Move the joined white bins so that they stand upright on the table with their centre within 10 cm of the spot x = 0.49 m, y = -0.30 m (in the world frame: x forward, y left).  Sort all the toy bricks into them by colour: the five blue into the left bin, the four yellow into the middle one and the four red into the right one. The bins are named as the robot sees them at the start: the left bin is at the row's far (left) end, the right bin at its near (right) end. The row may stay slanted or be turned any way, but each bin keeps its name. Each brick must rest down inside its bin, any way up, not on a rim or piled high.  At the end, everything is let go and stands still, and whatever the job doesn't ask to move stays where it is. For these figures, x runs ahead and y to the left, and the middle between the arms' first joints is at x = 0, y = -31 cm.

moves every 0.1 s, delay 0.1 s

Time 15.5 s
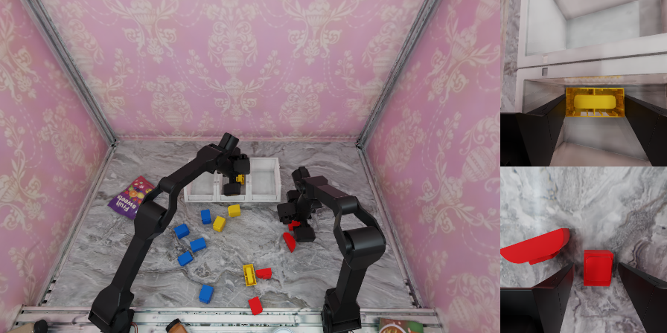C551 R539716360487599499490500599054 L490710410540586530502532405059

L500502499
L500501500
hold
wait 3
R499500500500500500460 L500500499500500500515
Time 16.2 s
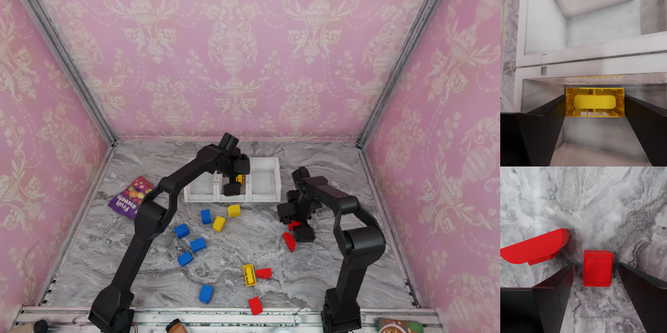C551 R539716360487599499490500600054 L490710410540586530502532405059

R500500500500500500460 L501500499500500500515
R500500500500500500462 L500500500500500500515
R500500500500500500474
R500500501500500500474
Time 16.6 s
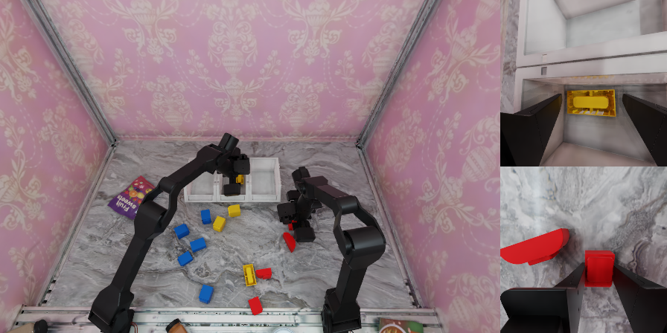C551 R538716360486599499490500600027 L490710410540586530502532405074

R500500500500500500474
R499498499 L500496498
R501496499 L500490497501500499500
R500482500 L500473495
R500469500 L499461492503500498500
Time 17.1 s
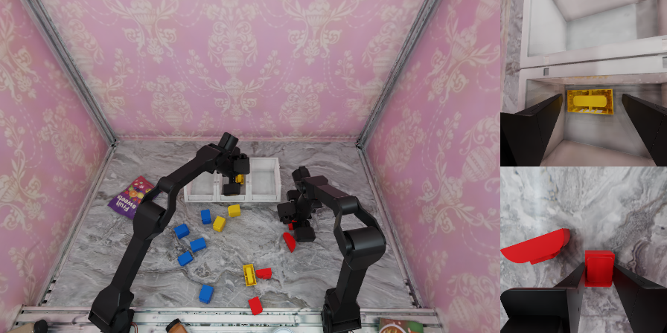C551 R538715360486599499490499600027 L490707410540586531502533406073

R497459505 L494455484502498498500
R495457507501500500490 L488458477500497500500
R485463522505501500490 L475477463493494504500
R477470535507502501490 L465492453489491506500
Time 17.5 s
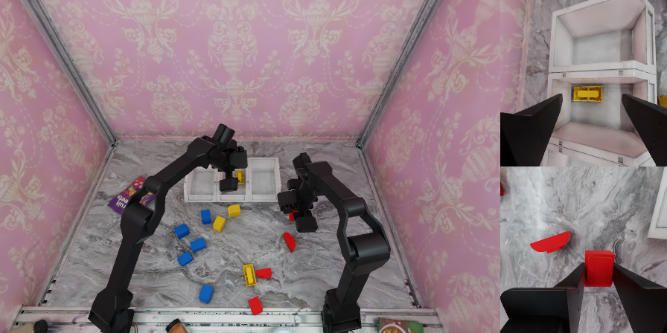C551 R537701361486599499490499599027 L488692404541585533505534406073

R470482548510502501490 L458510447486489508500
R467490554511503501490 L456519446484489509500
R464494557511503501490 L460527451485490509500
R464492558511503501490 L465532456486491508500
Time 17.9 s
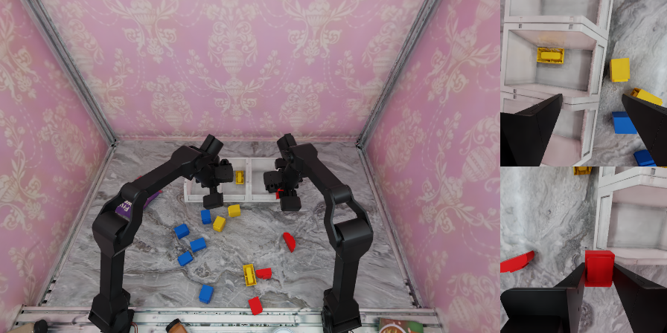C551 R525693382486598514493485599027 L471694382526595520516516403073

R465499557510502501490 L473532468489493506500
R465504557510502501490 L479529476491495505500
R473516548508502501490 L488525486494497504500
R480524539507502500490 L493524492495498503500
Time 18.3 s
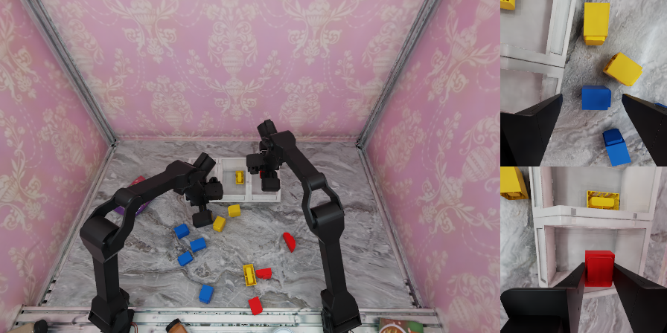C551 R511695404485595527496472596027 L461706369516598507523503403073

R489529524503501500490 L498519497497499502500
R495530514 L499516499
R499525508 L500509501
R499522506 L500505500
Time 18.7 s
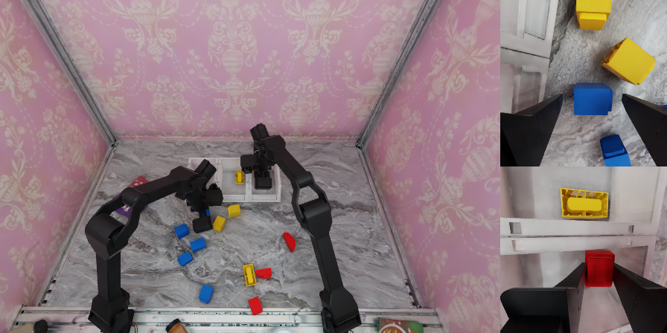C551 R507706413486594531497468595027 L459713368514599504524500403073

R500516504
R500513503
R500507502
R500503502
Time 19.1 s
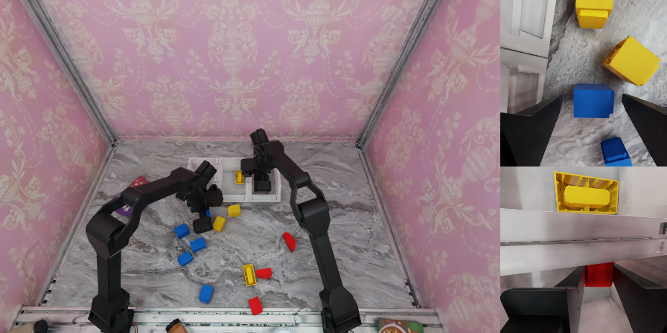C551 R507712415486594531497468595027 L459714368514599504524501403073

hold
hold
hold
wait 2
R500500500501500500529 L500500501500500500460
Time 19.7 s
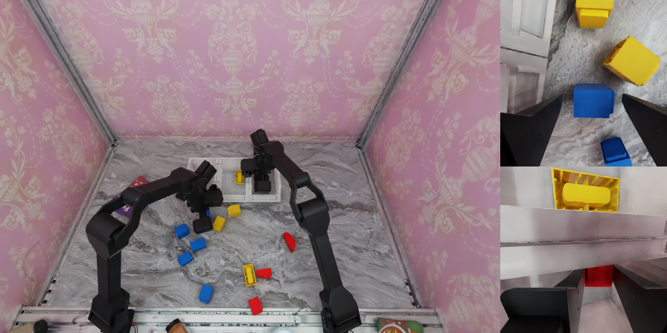C551 R507713415486594531497468595027 L459714368514599504524501403073

R500500500501500500529 L500500500500500500460
R500501500500500500528 L500499500500500500460
R499500499500500500507 L500500499499500500461
L500501500499500500463
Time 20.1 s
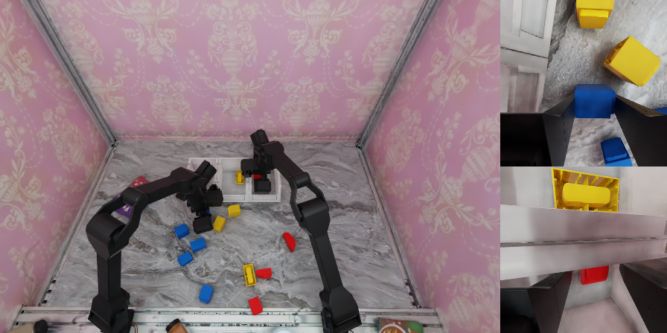C551 R507713415486594532497468595057 L459714368514599504524500403038

L500500501500500500463
L500500500500500500463
hold
R500497499 L500497500
R501494499 L500495500
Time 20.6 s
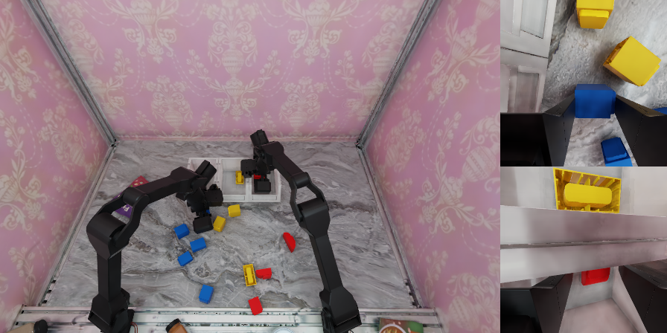C551 R507713415486594532497468595056 L459714368514599504524500403038

R501486497 L499483500
R500479495 L499471500
R503473493 L500463510503502500490
R504470490500501500500 L499462519504503501490
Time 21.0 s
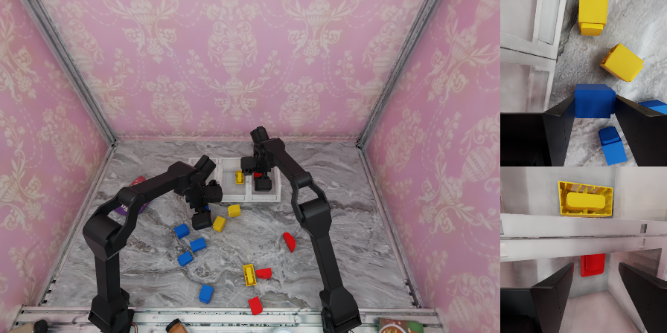C551 R507709414486594532497468595056 L459708368514599504524500403038

R511471485499503501500 L499465538508507501490
R516473480499504501500 L498470552511510502490
R524478474499506501500 L498475559513511502490
R530483470499508501500 L498476560513511502490
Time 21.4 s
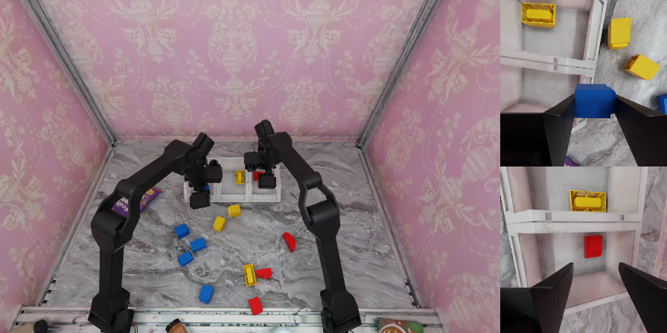C551 R512695407486594532501468595056 L459693385513598514514512402038

R533485468499509501500 L498492551510508502490
R534484467499509501500 L499505540507506502490
R535484467499508502500 L499523528503502501490
R535483466499509502500 L500530521
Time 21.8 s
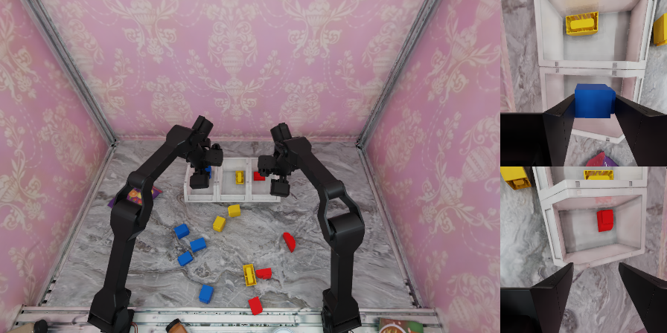C551 R525688394489594532512469594056 L459692403513596524503524403038

R535483467499509501500 L500534516
R534483466499509501500 L500532515
R533484468498508502500 L500526512
R532485469498508502500 L501522510
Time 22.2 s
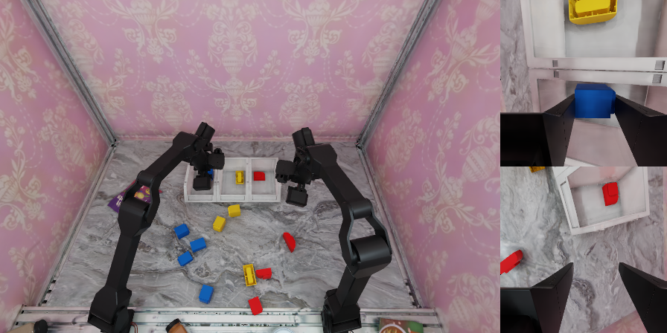C551 R539680380491594533524470592056 L459705410513596525503524403038

R525488475499506501500 L501516507
R518491481500504501500 L500512506
R510494490 L500507503
R505497495500501500500 L500503502
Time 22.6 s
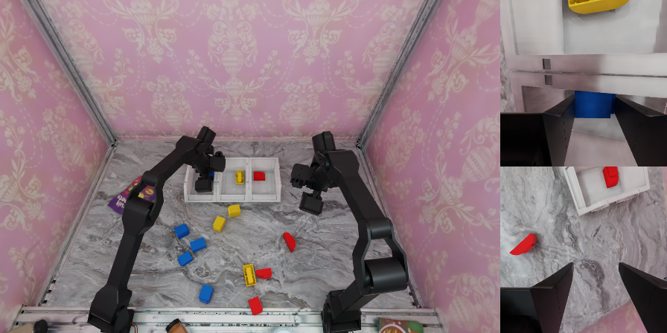C551 R548675371492594532532472590056 L459711412513596524503524403038

R502499498
hold
hold
hold
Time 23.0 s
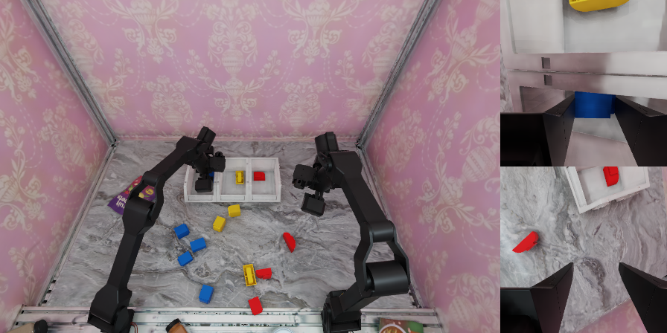C551 R548675370492594532533472590056 L459711412513596525503524403038

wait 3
R498501497499500500510 L500500500500500500517
R497502495499499500510 L500500500500500500517
R490507483497495500505 L500495499501500500516
R485512473494493499500 L499489498
R478517460492489499500 L499477493503500499500
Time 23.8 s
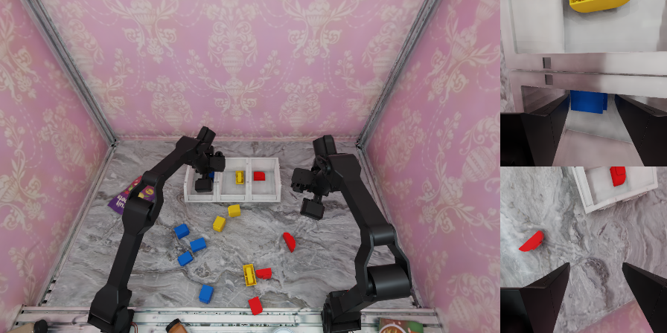C551 R546677366491595529529474592065 L459710412513596525503525403054

R474520452490487499500 L500467489504500498500
R471521448490486499500 L497474474502496497500
R471521448490486499500 L494484462500492497500
R472521448490486499500 L491499444496488496500
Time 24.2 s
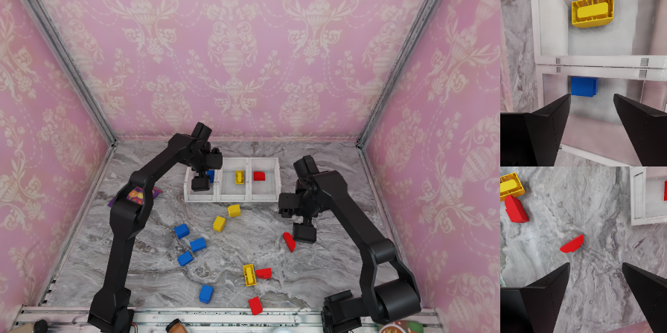C551 R537683350489598517514485598065 L458700407515594529505529404053

R472521448490486498500 L490506434494486496500
R471520448490486499500 L489510428492484496500
R471520447490486499500 L490509429493484496500
R472520447489486499500 L489509428493485496500
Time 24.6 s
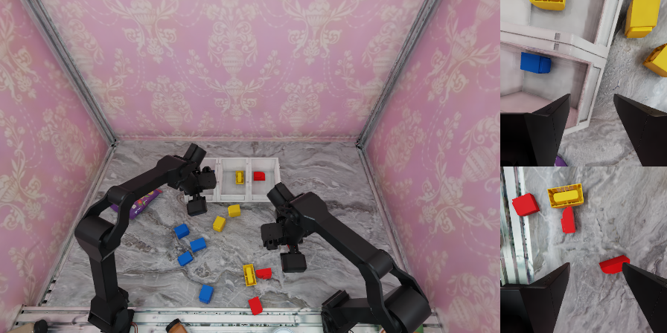C551 R523692326489599499491500600065 L454701379514596524527520406053

R472521447489485498500 L488509428493485496500
R472520448490486499500 L489509428492484496500
R472520448490486499500 L489509428492484496500
R476517457491488499500 L490508435493486496500
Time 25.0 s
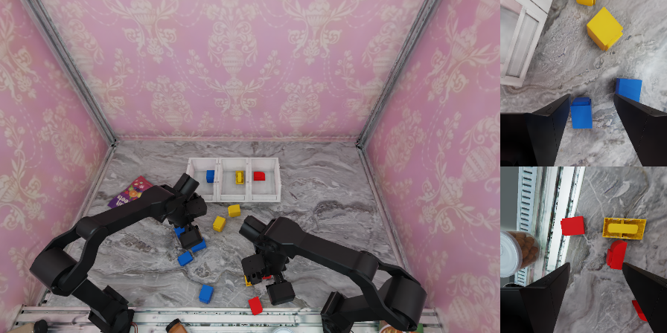C551 R511700306492598484471513595065 L449704350514597518548510413053

R480513464493490499500 L491507442494488496500
R488508478496494499500 L494504462496492497500
R494504488497497499500 L497503479497495499500
R498502497 L499501493
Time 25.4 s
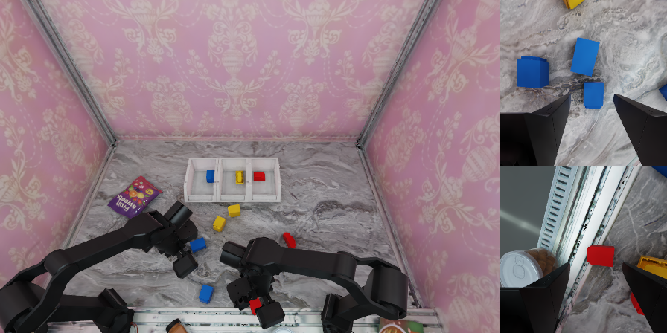C551 R504705293495597475461521590065 L446706331515598514560502420053

L499500497
hold
hold
hold
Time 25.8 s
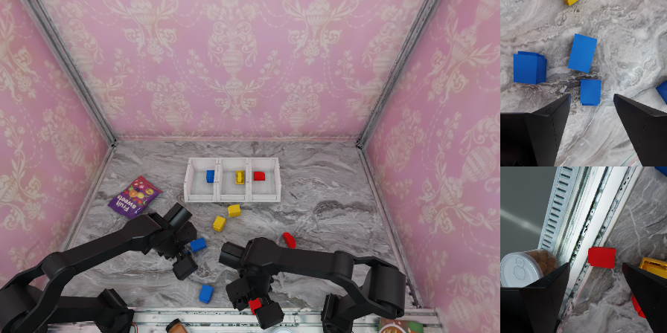C551 R503705293496596474461522589065 L446706330515598514562501421053

hold
R500505500 L500506500499501501500
R500510500 L500511500498501502500
R499517500 L499518500497501503500
R499520501 L500521500496502504500
R500518501 L500518500497501503500
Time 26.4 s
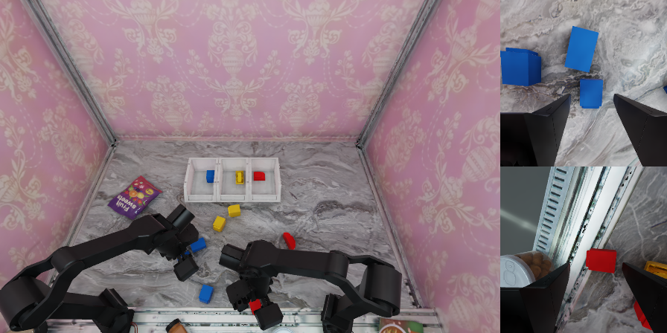C551 R503710293496596474461522589065 L446711330513599510560501420053

R499514501 L500514500
R500509500 L500509500
R500505500 L500505500
hold
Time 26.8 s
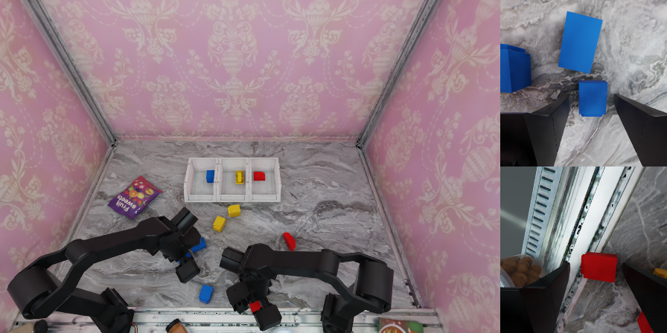C551 R503715293496596474461522589065 L445716330511599508560500420053

hold
hold
hold
R500500500500500500460 L500501500500500500460
R500500500500500500460 L500501500500500500460
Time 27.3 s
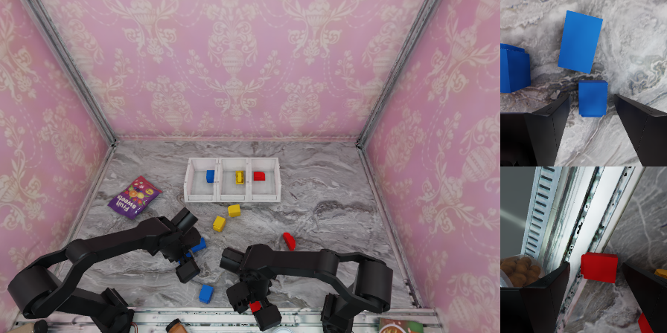C551 R503715293496596474461522589058 L445716330511599508560500420046

R500500499500500500460 L501500501500500499461
R501500500500500500467 L500500500500500500473
R500500500501500500468 L500499500500500500474
R500500500501500500468 L500500500500500500474
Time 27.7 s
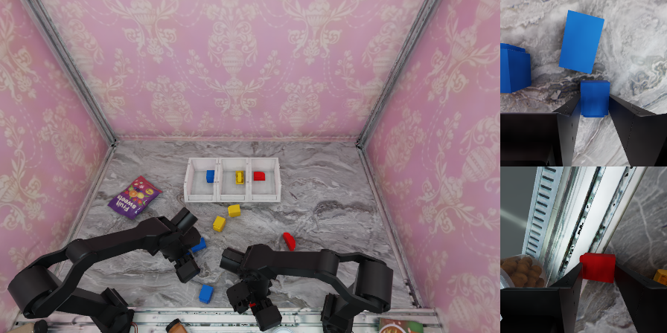C551 R503715293496596474461523589033 L445716330511599509560500420027

hold
R501498500 L500499500
R500496500 L500497500
R500485500 L500490500
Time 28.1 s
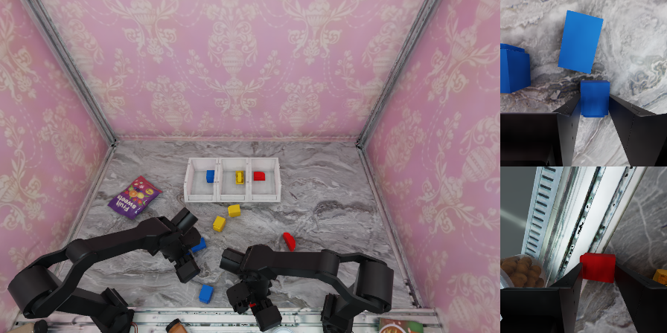C551 R503715293496597474460522589033 L445716330511599508560500420027

R500474501 L500483500
R500473514502501501490 L501478504500501500490
R500478527504503501490 L501477507500502500490
R500484548508505502490 L503481518500505500490
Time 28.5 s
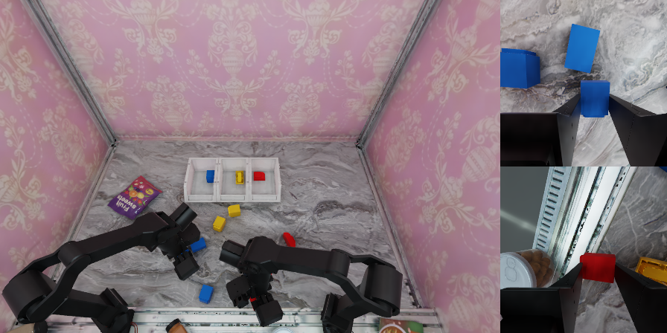C551 R503706297495597475462521590033 L446710331511599508559500419027

R500487561510506502490 L504486526500508500490
R500489569511507503490 L507489539501511500490
R500489570511507503490 L508490546501513500490
R501488571511507502490 L509490551501513500490
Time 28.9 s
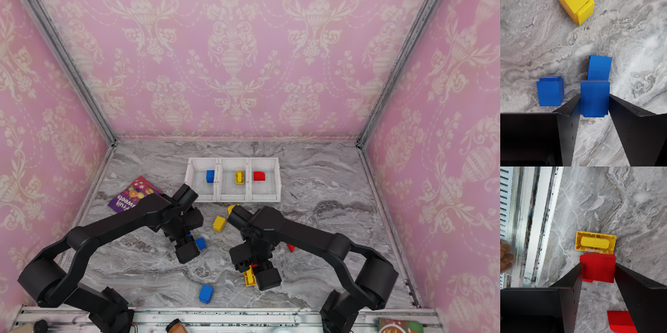C551 R504701321491599489470508595033 L448704343512599507549500413027

R500488572511508502490 L509491552500514500490
R500488571511508502490 L509491551500514501490
R501488570511507503490 L509490551501514501490
R500488570511507503490 L508490550501514500490
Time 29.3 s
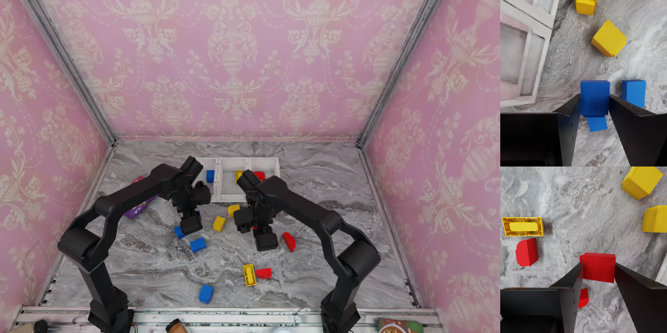C551 R505697350488599505480493598033 L452701363513599504531500405027

R500487571511507502490 L508490550500515500490
R500487571511508502490 L508495549500514500490
R500487570511507502490 L508500548501513501490
R500491563510506503490 L507508541501511501490
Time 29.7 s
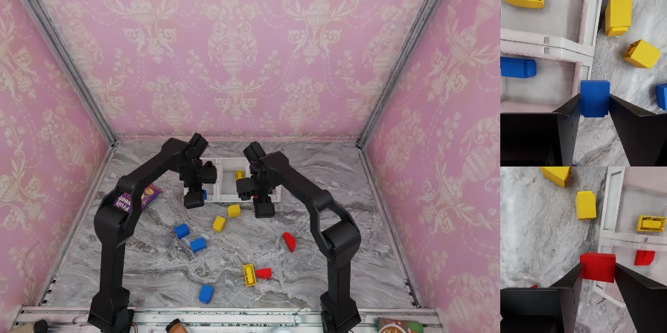C551 R506693379486597521491478597033 L455698383514599502512500401027

R500495557509506502490 L506513533500509500490
R499510539505504501490 L503520522500505500490
R499521525503502501490 L502522514
R498530513 L501521508
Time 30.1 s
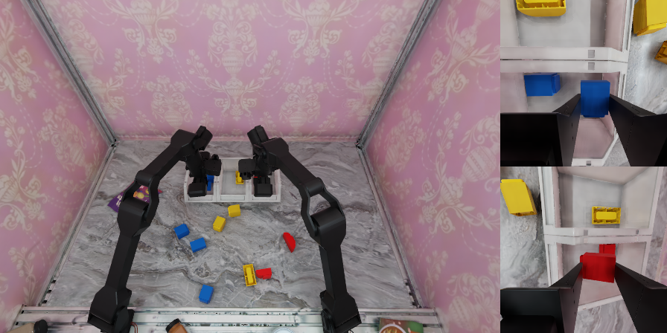C551 R506693397486594531497468595033 L457703395514599500502500400027

R498532509 L501519505
R498528506 L500516504
R499524506 L500514503
R498518504 L500510502
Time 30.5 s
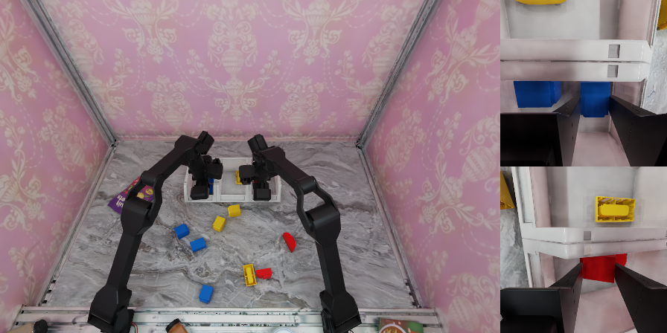C551 R506707402486594532498468595033 L457712397514599501503500400027

R498513503 L500507502
R498507501 L500504501
R499503500 L500503500
hold
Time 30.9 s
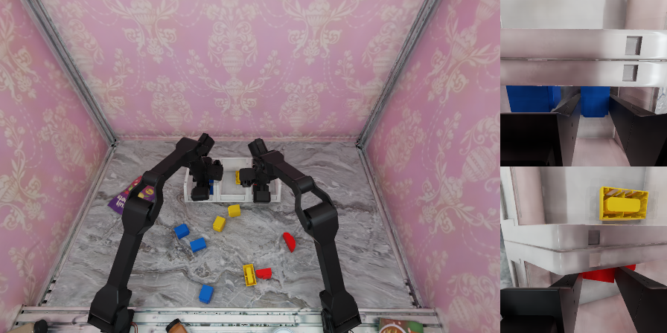C551 R506712403486594532498468595033 L457715398514599500503500400027

hold
hold
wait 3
R499500500500500500515 L500500500499500500525
R499500500500500500515 L501500500500501500525
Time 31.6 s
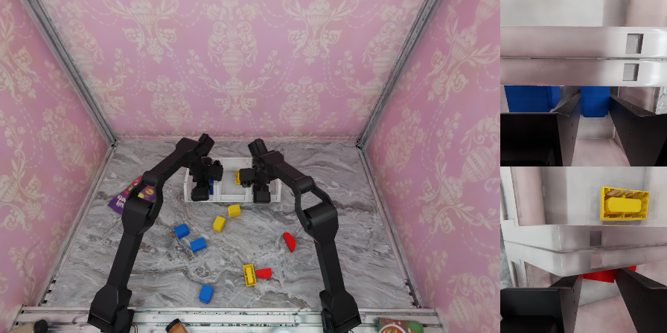C551 R506712403486594532498468595033 L457715398514599500503500400027

R500500501500500500515 L500500500500500500524
L500500500
hold
hold
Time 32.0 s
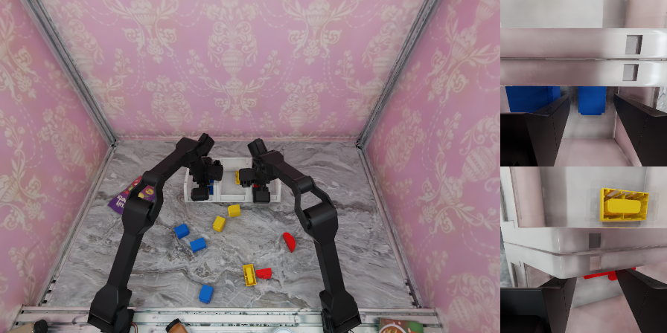C551 R506712403486594532498468595046 L457715398514599500502500400052

hold
hold
R501495498 L500495499
R500490497 L500490498
R502476494 L500478495
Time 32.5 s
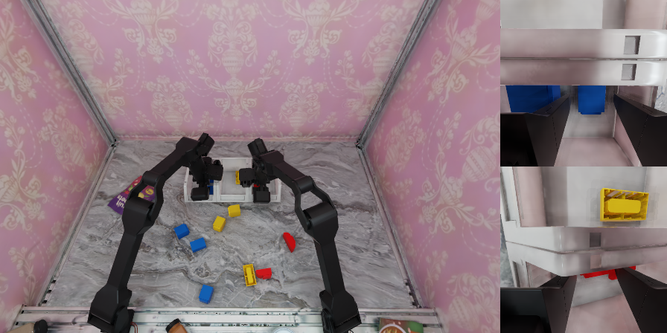C551 R506712403486594532498468595046 L457714398514599500502500400052

R502467490500502500500 L499468492
R510472477497511502500 L500469480501497500500
R517482466495518503500 L499476468500495500500
R526497451492528505500 L500491453500491499500
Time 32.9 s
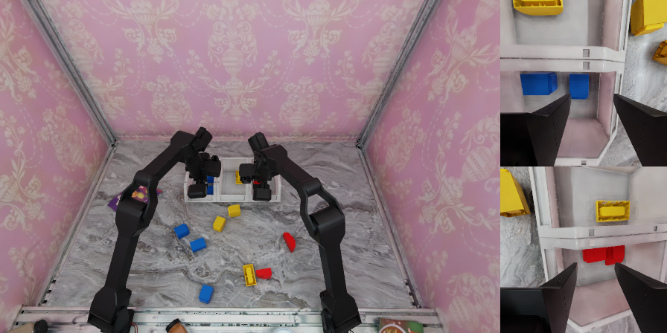C551 R508700396487594531506470595046 L457703392514599501505500400052

R532506441490535506500 L499502441499488499500
R534510436489539507500 L498508435499485500500
R534510436489539507500 L499508433500485500500
R532509439490537506500 L499508438500487499500
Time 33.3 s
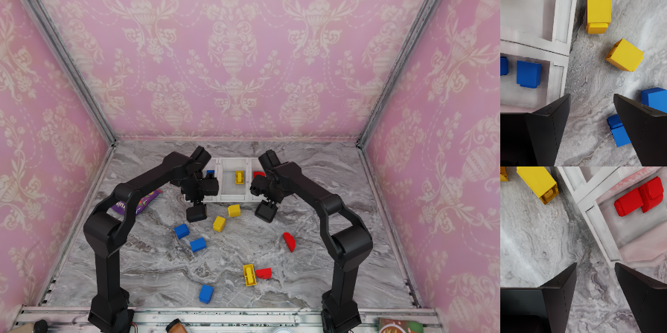C551 R518701375492597524547482587046 L457702371514599502519499402052

R530511442490535506500 L499510444500488499500
R524514453492529505500 L499514455499490500500
R520517462493523504500 L499516465500492500500
R514518474496516502500 L499517476500495500500
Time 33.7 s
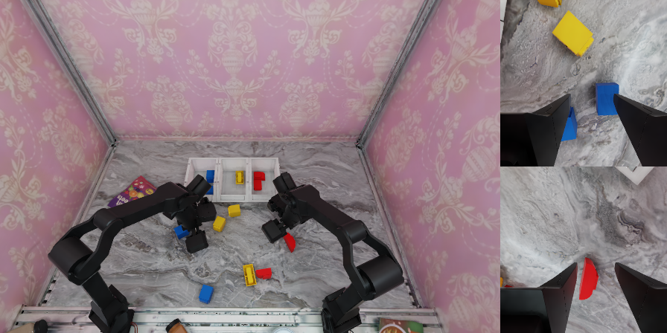C551 R531705350495599515585496553046 L456707347513599504537499407052

R509518482497512502500 L500517483500496500500
R505517491499506501500 L500515492
R502515497 L500514497
R501510500 L500509500
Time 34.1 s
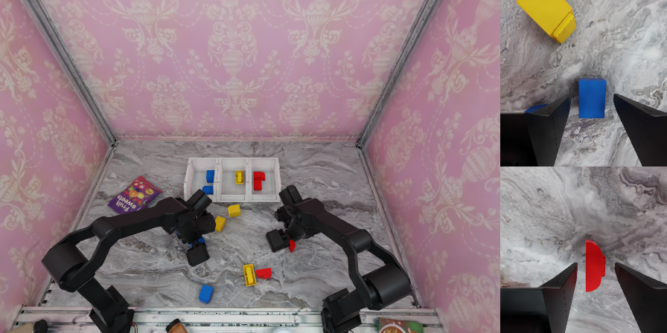C551 R534712344494599513591500540046 L456713341512599505541500409052

R500506500 L500505499
hold
hold
hold
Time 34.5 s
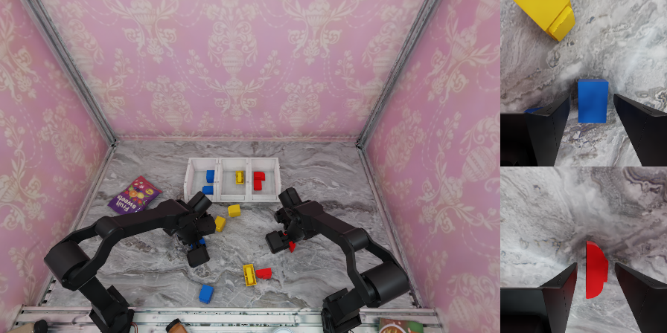C551 R534714344494599513591500541046 L455715341513599505541500409052

hold
R501500500500501500460 L500500500500500500460
R501501499499501500460 L500500500500500500460
R500500500500500500468 L500500500500500500463
R499500500500500500482 L500500500500500500473
